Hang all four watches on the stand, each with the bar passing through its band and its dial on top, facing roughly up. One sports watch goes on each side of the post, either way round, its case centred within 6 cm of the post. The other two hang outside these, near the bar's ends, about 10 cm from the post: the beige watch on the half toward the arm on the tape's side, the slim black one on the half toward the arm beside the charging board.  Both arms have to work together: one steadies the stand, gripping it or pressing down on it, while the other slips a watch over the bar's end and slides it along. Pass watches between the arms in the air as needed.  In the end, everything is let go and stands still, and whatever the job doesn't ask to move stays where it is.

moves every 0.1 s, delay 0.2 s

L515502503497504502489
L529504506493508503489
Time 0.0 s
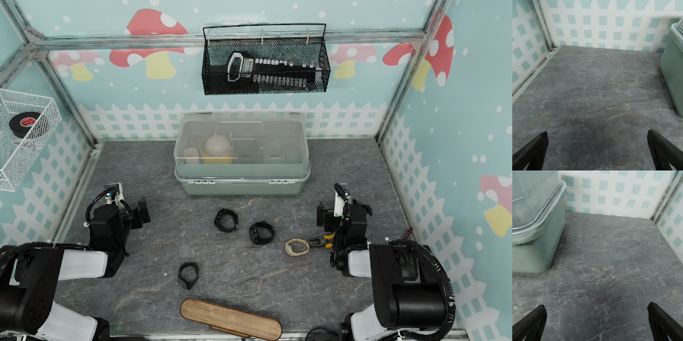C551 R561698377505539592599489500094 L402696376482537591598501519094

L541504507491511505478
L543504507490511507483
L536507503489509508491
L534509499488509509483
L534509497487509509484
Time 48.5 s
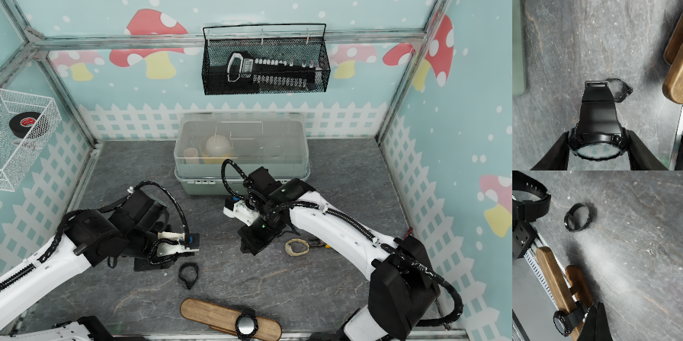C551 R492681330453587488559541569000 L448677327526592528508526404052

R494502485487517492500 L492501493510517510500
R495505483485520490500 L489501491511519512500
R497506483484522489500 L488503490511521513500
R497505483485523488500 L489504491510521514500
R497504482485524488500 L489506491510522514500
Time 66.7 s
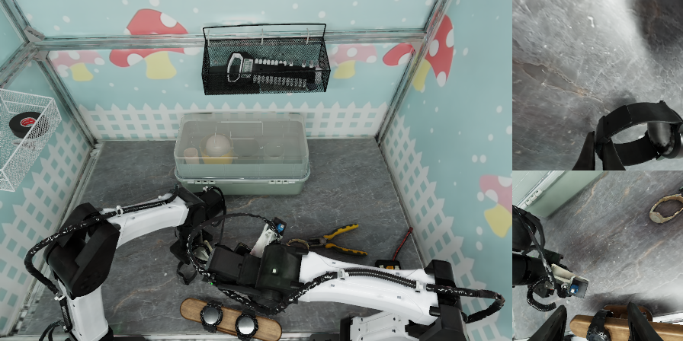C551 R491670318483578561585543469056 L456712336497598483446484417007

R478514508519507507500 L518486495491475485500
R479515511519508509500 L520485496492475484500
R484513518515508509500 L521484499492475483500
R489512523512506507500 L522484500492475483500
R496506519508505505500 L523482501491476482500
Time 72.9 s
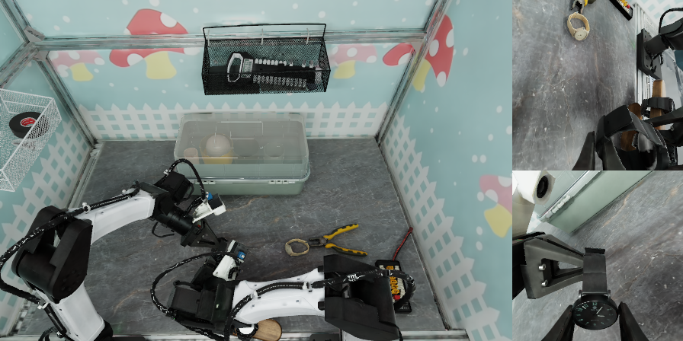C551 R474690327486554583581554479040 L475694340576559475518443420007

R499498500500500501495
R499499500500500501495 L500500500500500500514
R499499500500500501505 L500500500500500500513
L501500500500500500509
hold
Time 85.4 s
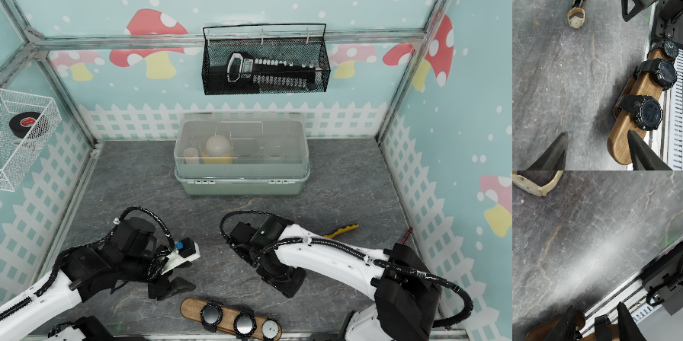C551 R522695316522597494573480435035 L462683317567573515538484409055

R510502526492510508500 L507478528489474495500
R509502527494509510500 L507478528490473494500
R508502528495509511500 L507479528490473494500
R508502529496508512500 L506479527490473493500
R508502529497508513500 L507479527490474493500
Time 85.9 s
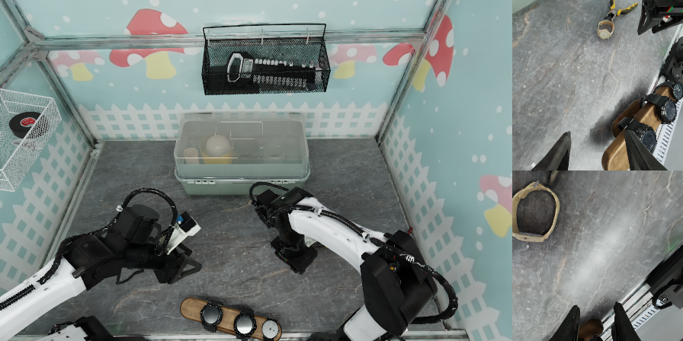C551 R528696327514598486563480425031 L463678324564573523561470427051

R509501529499507513500 L507479527490474493500
R510501529500507513500 L507480527490474493500
R511502529502506513500 L507481526490474492500
R512504529502506513500 L507481525490474492500
R509510524502504512500 L507482525490475492500
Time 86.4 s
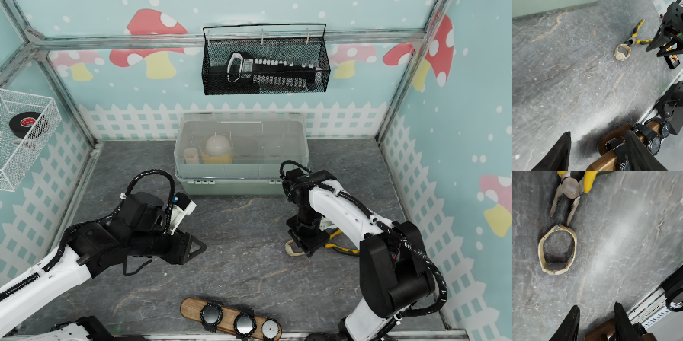C551 R535696340499599485552488416031 L465672333559574532579455458051

R506515521502503511500 L507482525490475492500
R500519513502501508500 L507484525490474491500
R496521506501499506500 L507485524490474491500
R495517501500499505500 L505488518494481494500
R496511500499499504500 L507492517497486495500
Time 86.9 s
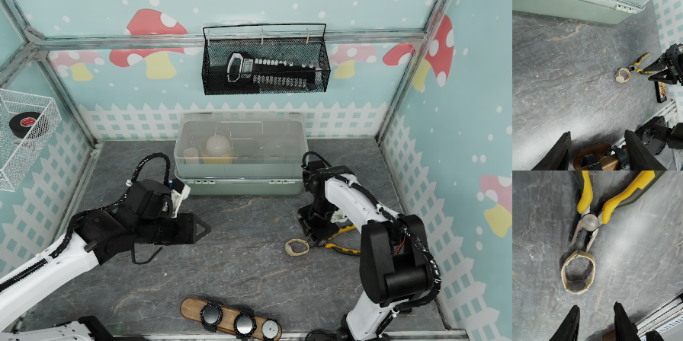C551 R539701347492599488549494413031 L467669339556574538582444486051

R496506500499499504500 L508496515498490496500
R497505499499499504500 L509498516499492497500
R497505498498499504500 L510497516501493497500
R497505497498499503500 L510494516502494496500
R498504497498500503500 L511493516503494496500
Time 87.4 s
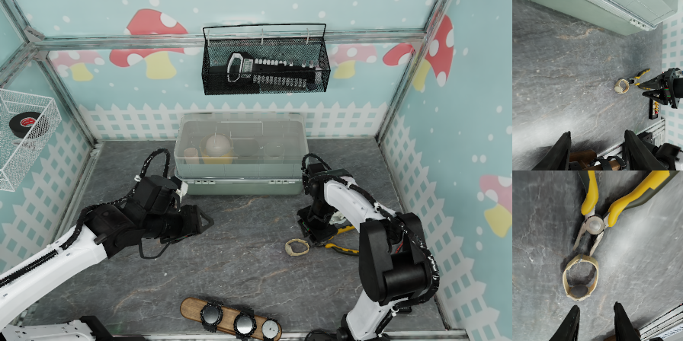C551 R538702347490599489549496413031 L468670342553575539581442502051

R499503497 L510493516503494496500
L510493515503495497500
L508492513503497498500
L506491511504498498500
L505490510504499498500
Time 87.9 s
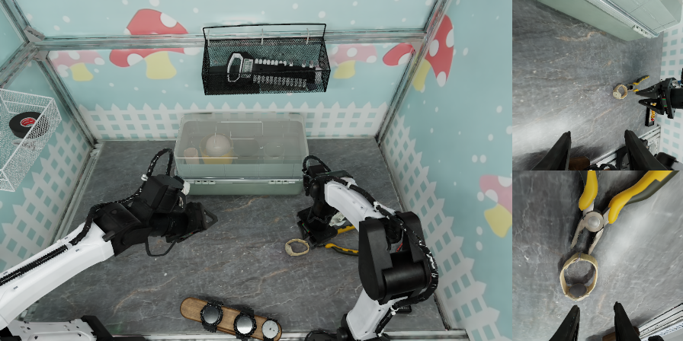C551 R537704347488598488550495413031 L470672345552575540580440508051

L505491509504499498500
L505491509504499499500
L505491509504499499500
L504492508504499499500
L503495505503500499500
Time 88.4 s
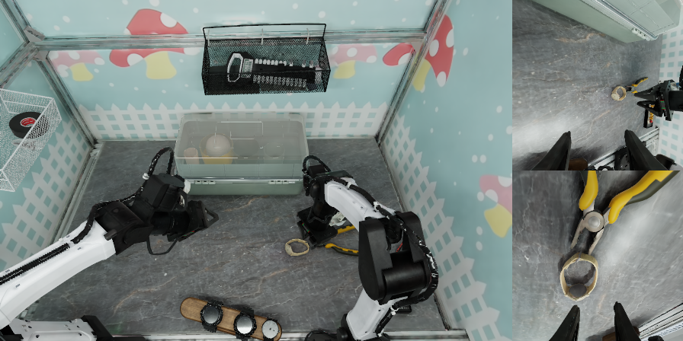C551 R537704346488598488550495413031 L470670346553574542579440507051

L501498502
hold
hold
hold
R499509499
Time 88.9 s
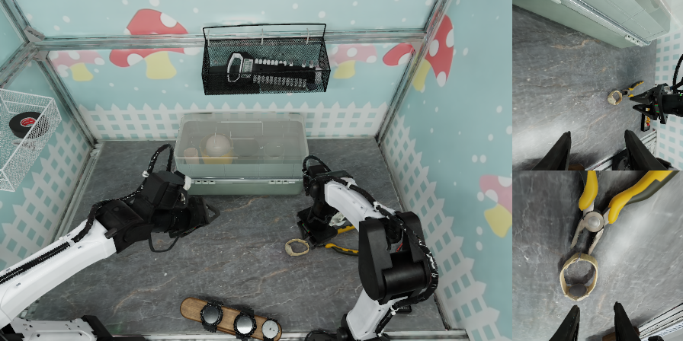C551 R537704346488598488550495413031 L471669347553572544579438506051

R499519499500501499500
R498525499
R497525501
R497520504
R497512506503502500500
R497510506
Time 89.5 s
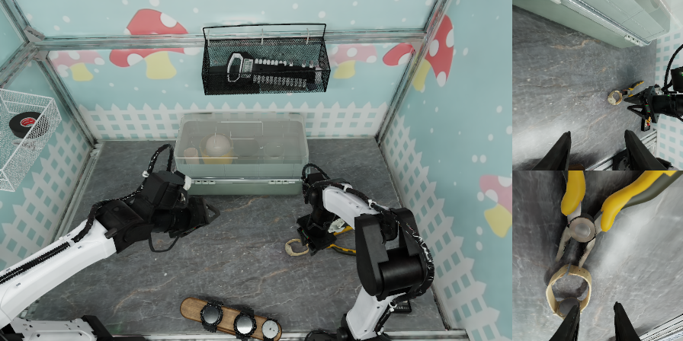C551 R538712344488598486549493413031 L471669347553572544579439506051

R497510504
R497511502
R497511501
R496510501
R496510501
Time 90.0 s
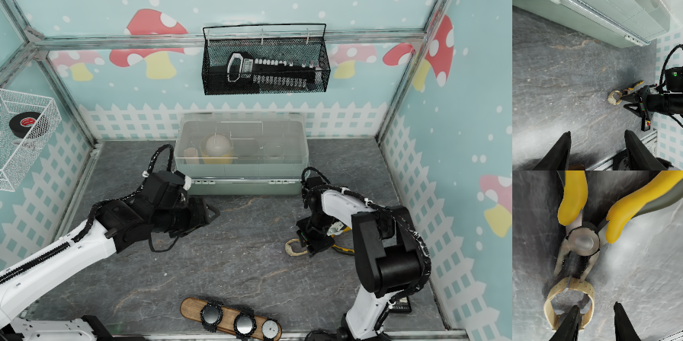C551 R538716345488599488548495412031 L471669347553572544579439506051

R496508501
R497505502
R497503501
R497502501
R497502500
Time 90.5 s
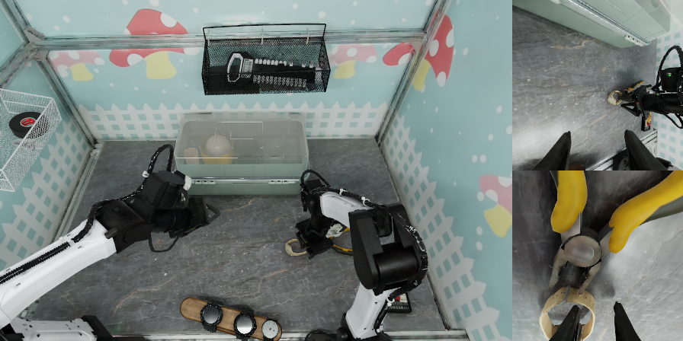C551 R538718345488599488548495412031 L471669347553572544579439506051

R497501500
R498501500
hold
hold
hold
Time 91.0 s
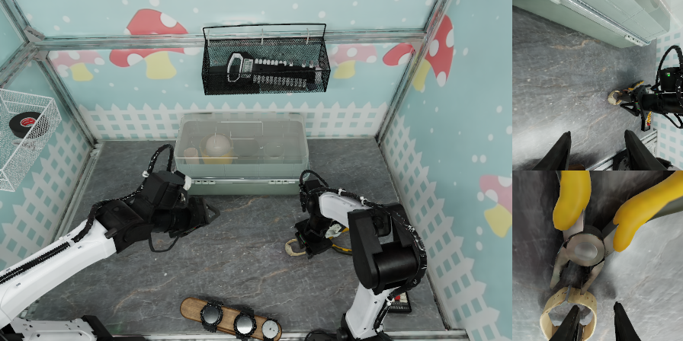C551 R537718345488599488548495412031 L471669347553572544579439506051

hold
R500500501500500500495
R500500501500500500495
R500500501500500500492
R500499501500500500492
R500499501500500500492
R500499501500500500492
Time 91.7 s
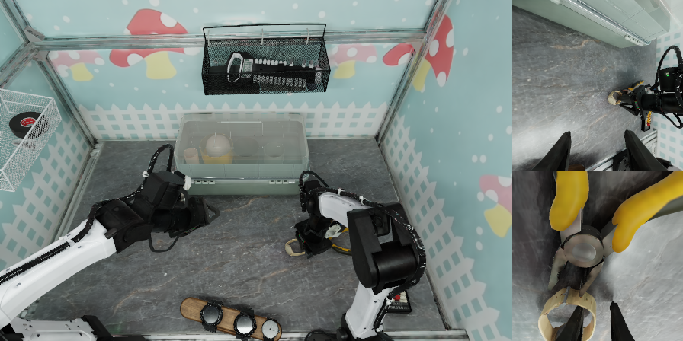C551 R537719345488599488547495412020 L471669347553572544579439506051

R499499501500500500492
R500499501500500500494
R500498501500500500495
R500499501500500500495
R500499500500500500495
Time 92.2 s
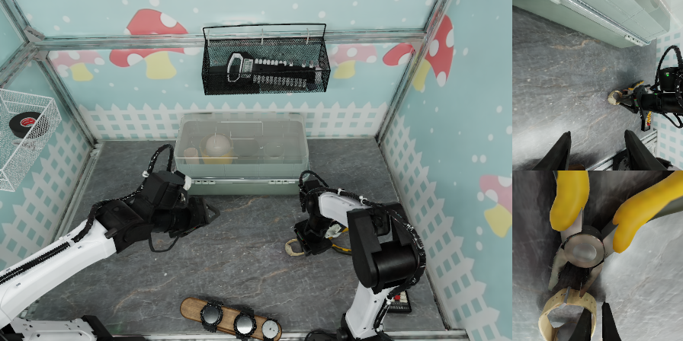C551 R537718346488599488547495412006 L471669347553572544579439506051

hold
hold
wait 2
R498485499500500500506
R496470500500500501500
R481461503503503507500
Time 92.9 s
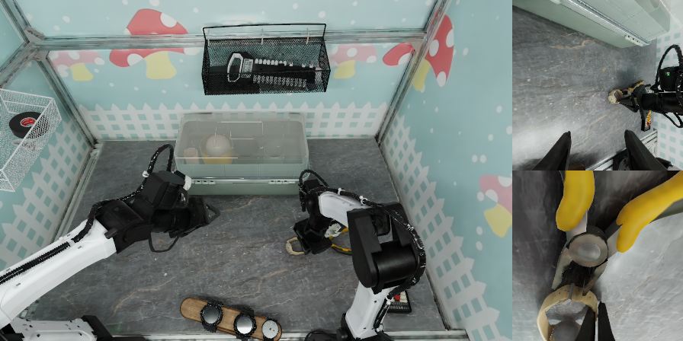C551 R537718346488599488547494412002 L471669347553572544579439506051

R466457505505505513500
R456464503505506518500
R452472502504506520500
R458479502503506518500
R457479506504506519500
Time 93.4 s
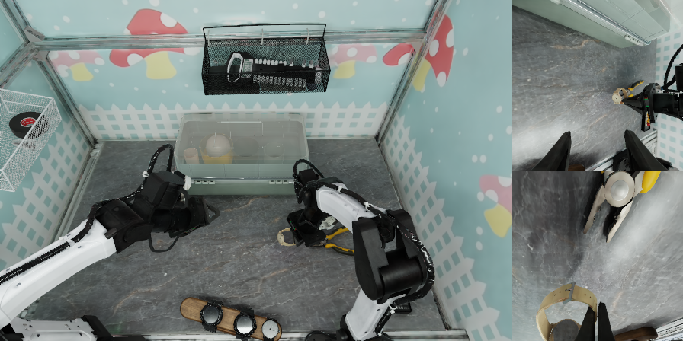C551 R526706347476597491545503411003 L471669347553572544579439506051

R455476510505505521500
R456476512506505521500
R454473513507504522500
R452470514507503523500
R455470513506502522500
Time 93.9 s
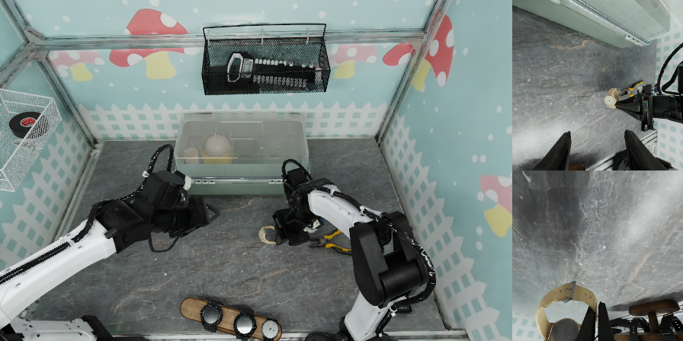C551 R512703346458590491539509408003 L471669347553572544579439506051

R454468513506501523500
R456468513506500523500
R459469511505499522500
R469474510505499518500
R464470510504498521500
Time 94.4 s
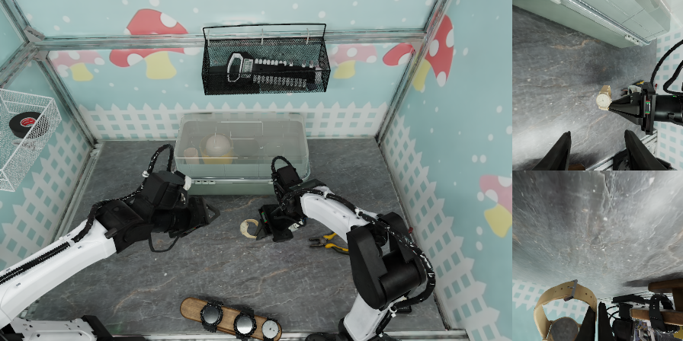C551 R497696348438578493534518408003 L471669347553572544579439506051

R456466508504497524500
R462470507504497521500
R473478507504498515500
R486485508503499510500
R491489508503499507500
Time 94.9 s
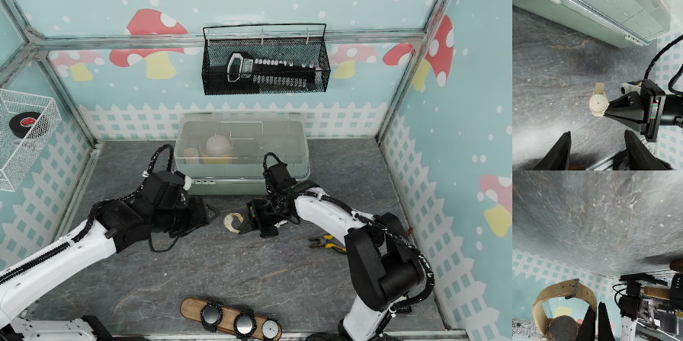C551 R487689348426567492532524408003 L471669347553572544579439506051

R493491507504499506500
R493491507504499505500
R495492506504499504500
R497494504503499503500
R498497502
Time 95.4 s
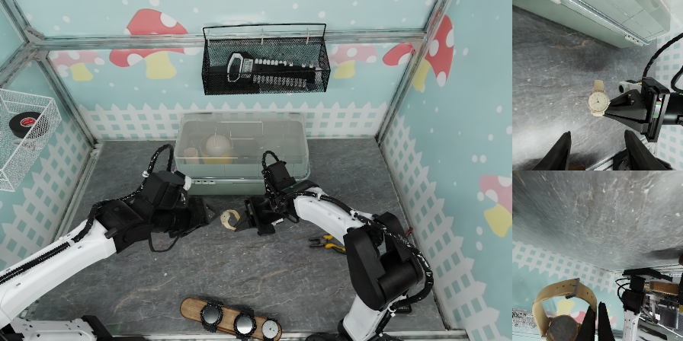C551 R485687349423564493531526409003 L471669347553572544579439506051

hold
hold
hold
hold
hold
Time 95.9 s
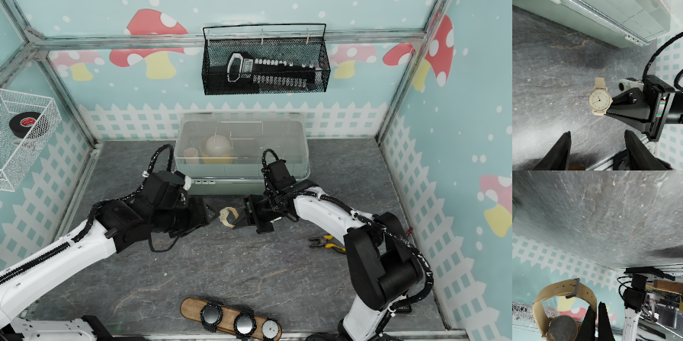C551 R484686350422562493531529409003 L471669347553572544579439506051

L502502505494504500500
L504504510489509500500
L508506513485514499500
L510505512484517498500
L513505504483520497500
L514506501482521497500
L510503496487517497500
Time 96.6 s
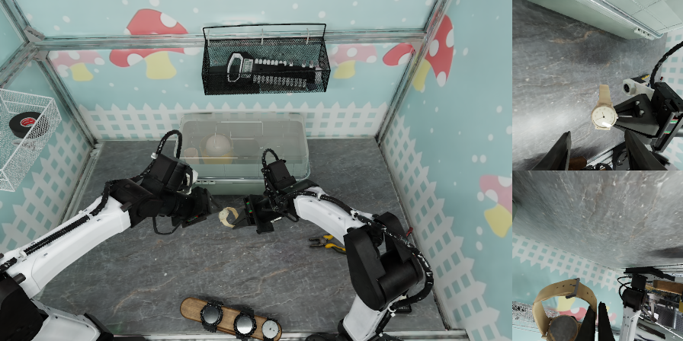C551 R484686350422562493531529409003 L474673354557579522580441507051

L508504493489513497500
L507503491491511497500
L509502497492509497500
L507501500494507498500
L505502499496504498500
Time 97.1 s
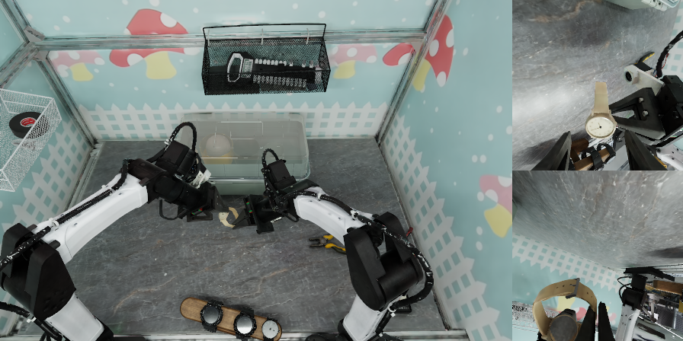C551 R484686350422562493531529409003 L477676354560580504580440504051

L504502498498503498500
L506502500499502498500
L507505500
L507504500
L506504501
L505503500
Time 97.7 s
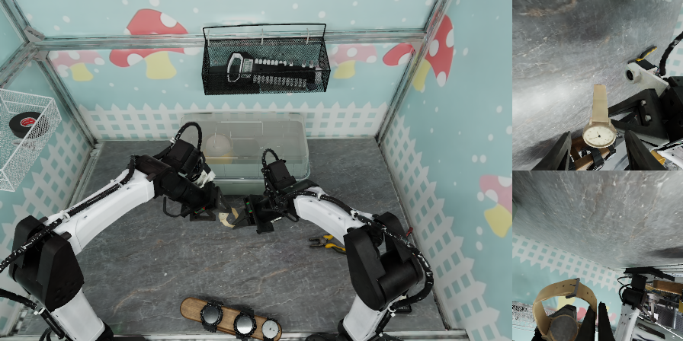C551 R484686350422562493531529409003 L478677354560580502580440503051

L505503500
L505503499
L505503499
L504502499
L503501499
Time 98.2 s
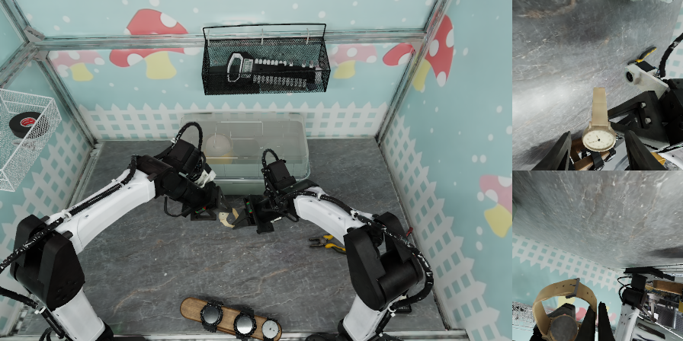C551 R484686350422562493531529409003 L478678354560580501580440503051

hold
hold
hold
hold
hold
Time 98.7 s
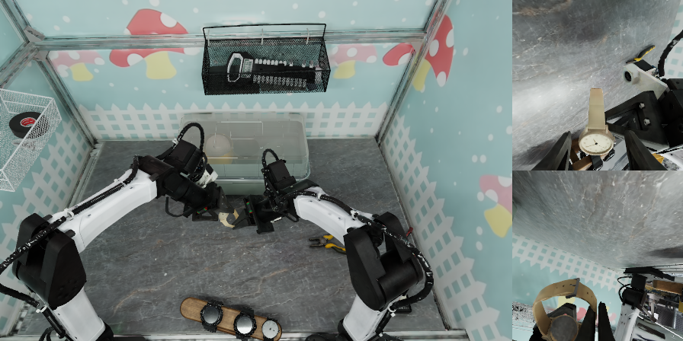C551 R484687350422563493531529409003 L479678354561579501579439503051

L499501500500500500495
L499501500500500500495
L499500500500500500490
L500499500500500500490
L500499500500500500490
L500499501500500500490
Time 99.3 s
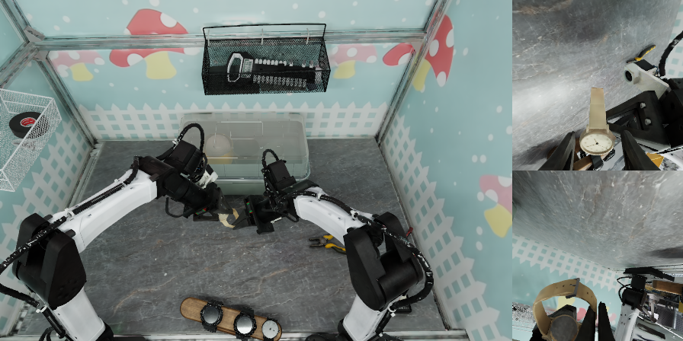C551 R485687350422563493531529409003 L479678354561579500579439503039

L500499500500500500490
L500498501500500499490
L500497501501500499490
L500497501501500499495
L501498500501500499495
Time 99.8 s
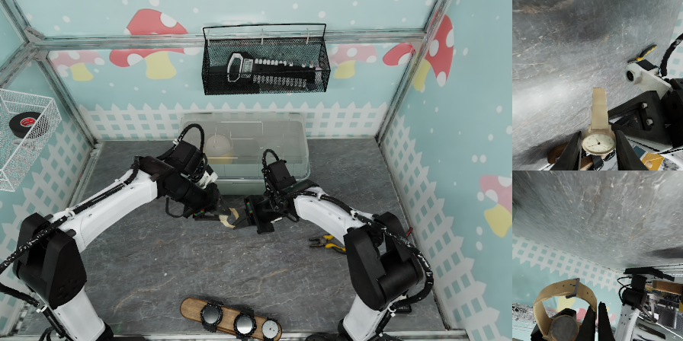C551 R485687350422563493531528409003 L479679354561580500580440503031

R500499501500500500517 L501498500501500499495
R500499500500500500517 L501498500501500499505
R500499500500500500511 L500498500
hold
hold
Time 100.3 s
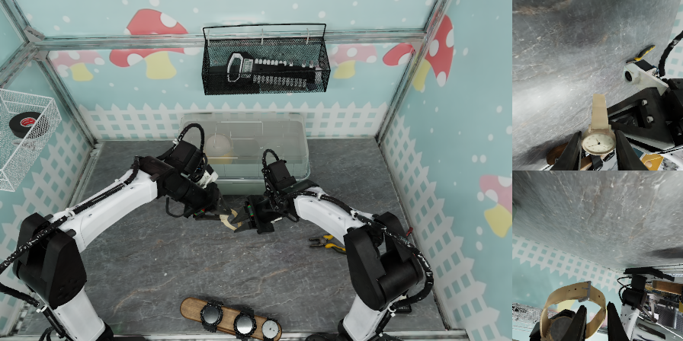C551 R485687350422563493531528409018 L479678354561579500579439503031

L499499499
R509492499 L488506496500500502500
R518484497501499500500 L478513492501500504500
R516483484502494499500 L471514480503502510500
R510482473504489498500 L468509475507503515500
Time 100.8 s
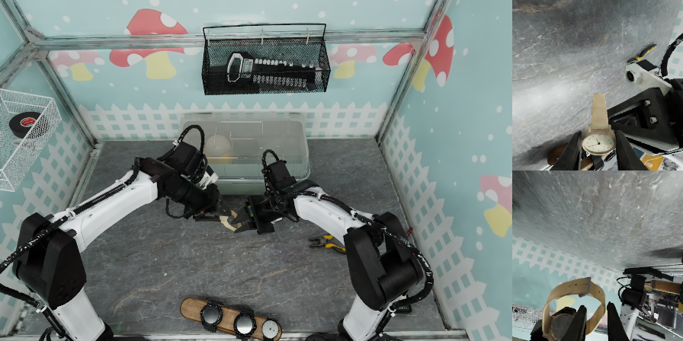C551 R486687349423564492532527409018 L477681352560580498580440503031

R502485472504489499500 L475502480508503515500
R496493465504486498495 L474502476508503517500
R493498461505485497495 L472507470507504519500
R494502462505486497500 L471510470505503519500
R496504459505485496495 L469509469506503520500
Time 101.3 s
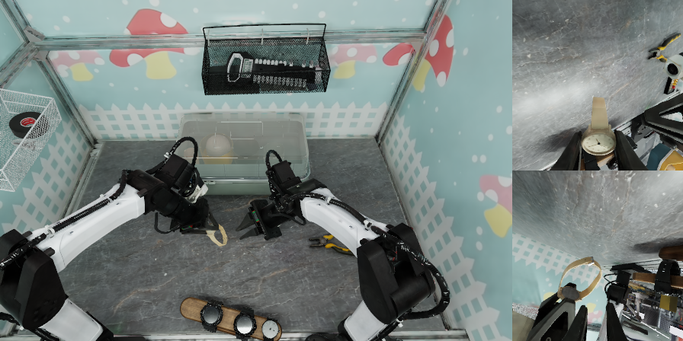C551 R488683339426566486544530415014 L469683343549587503587451496031

R497505460506485495495 L467508470507503520500
R497504464506486495500 L469509472506503518500
R497504461507485496500 L466509471506503518500
R498503460508484496500 L464509472507503518500
R500503467507487497500 L468509476506502516500
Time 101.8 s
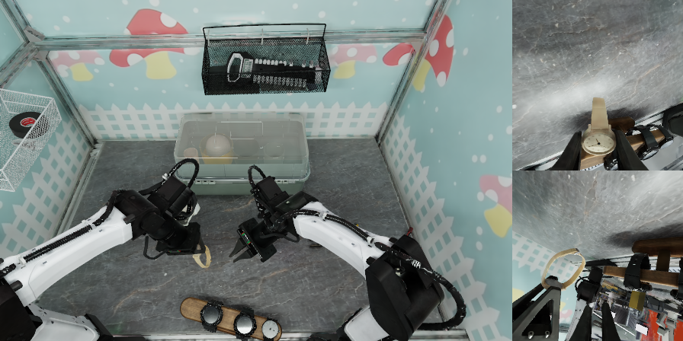C551 R485684324433570476561533428009 L461685330534594506594467488031

R500501466508485497500 L467508475507502516500
R500502464509484498500 L466508475508501517500
R500502470507486498500 L470508479506500515500
R501502469507486499495 L469507480506500514500
R502503473507487499495 L471506481506499513500
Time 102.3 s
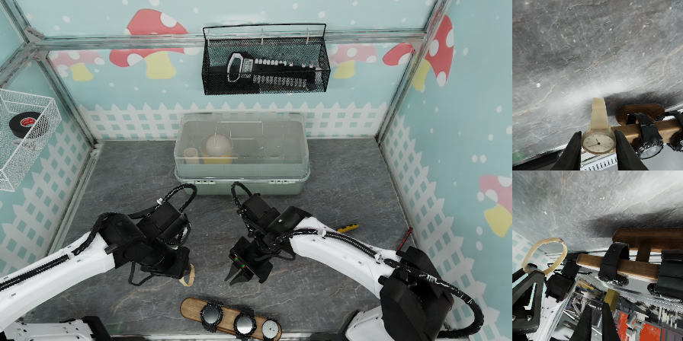C551 R483684308441574469576538447009 L453688317521597512596482478031

R503503473507487500500 L471507480505499513500
R502506480505491500500 L477508483505499512500
R503509491504495500500 L482511488504498511500
R502511498503498500500 L485513491504497510500
R499509500503498501500 L487511494504497508500
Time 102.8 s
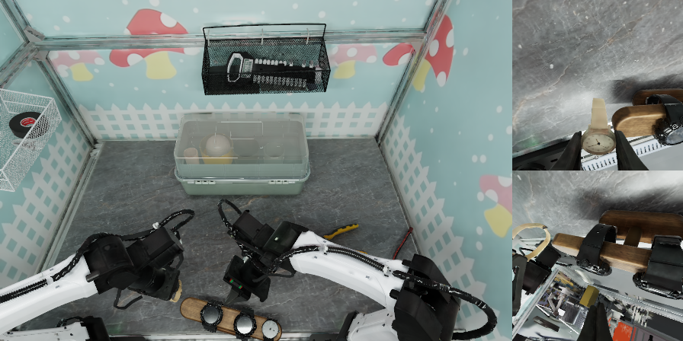C551 R484686299446577465582539459000 L447691309514598516596491474031

R498506500503498502500 L489507497504497506500
R497505500503498502500 L491505499505497505500
R497506500 L492505499505497505500
R497506500 L492505499505497505500
R498506500 L493505500505497505500
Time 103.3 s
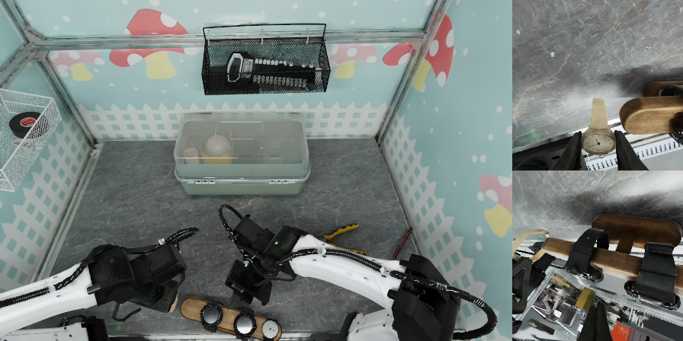C551 R485688299447577465583540461000 L446694305509598516596495473031

R498505500 L493503502504497504500
R498503500 L493501504504497504500
R497502501 L493500506504497504500
R498502501 L493499506504498504500
R498502501 L493499506504498504500
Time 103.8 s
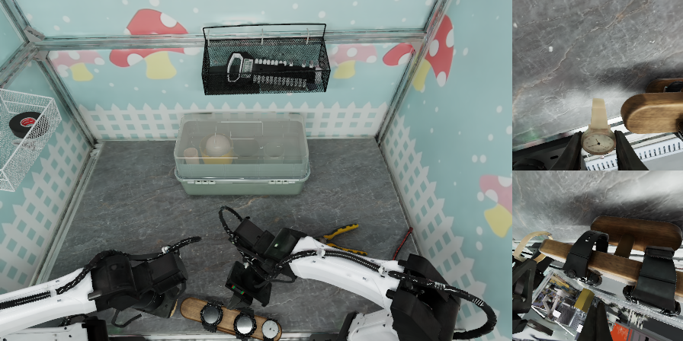C551 R484689299446577466583540461000 L446696303508598517596497474031

R499502500 L493499505504498504500
L494499504503498503500
L495500502502499503500
L496500501
L498500500
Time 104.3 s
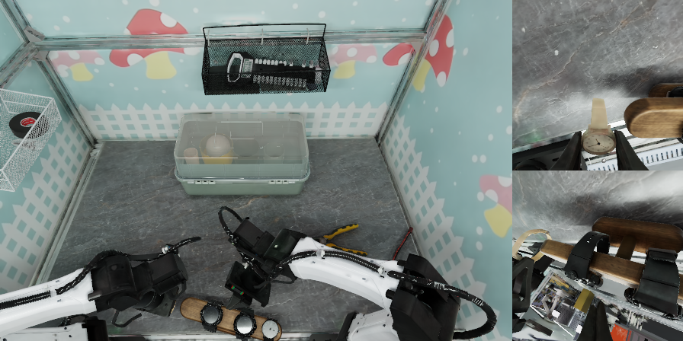C551 R484690299446577466583542462000 L445696305506598520597499475031

hold
hold
hold
hold
hold
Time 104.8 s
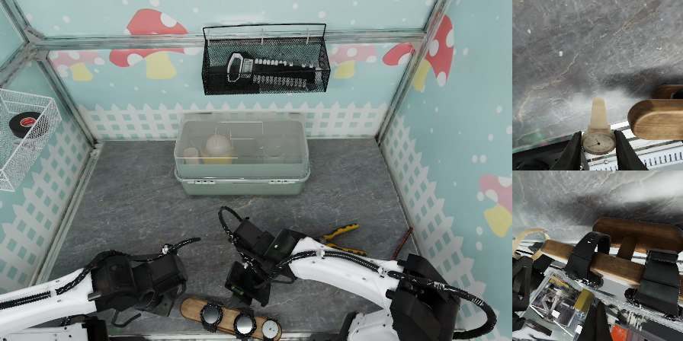C551 R484690299446577466583542462000 L444696305505598521597501476031

hold
R499505500 L503501499499499499500
R497510500 L506501499499498498500
R497515500499499500500 L508502499499497498500
R496517500 L510501498499496497500
R496517501 L511500498500496497500
R496516501 L513499499500497496500
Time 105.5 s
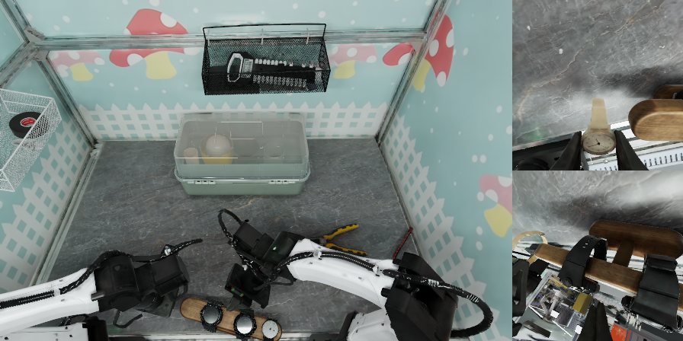C551 R484695299447578465584540463000 L444697304503598520597502478031

R495515501 L512498500500498496500
R495515501 L510497502501498496500
R496511501 L513496501501499496500
R500511499 L517496500501499496500
R503511498498499497500 L520496499501499497500
